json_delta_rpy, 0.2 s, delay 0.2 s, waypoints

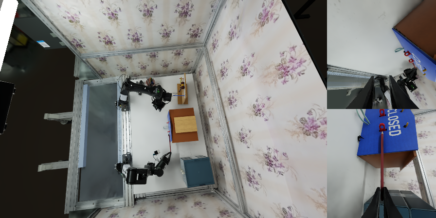R 395 -237 87, 71 69 -14, 21 -1 98, 6. L 336 140 175, -9 -40 -91, 76 -62 20, 29. Camera 352 -168 1279, 3 27 -96, 99 -11 0

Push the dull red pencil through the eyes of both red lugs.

{"right": {"position": {"x": 2.1, "y": 10.4, "z": -0.1}, "rotation": {"roll": 0.0, "pitch": 0.0, "yaw": 0.9}, "grip": 0.00}, "left": {"position": {"x": -0.1, "y": 0.0, "z": -1.1}, "rotation": {"roll": 0.4, "pitch": 0.2, "yaw": -0.2}, "grip": 0.34}}
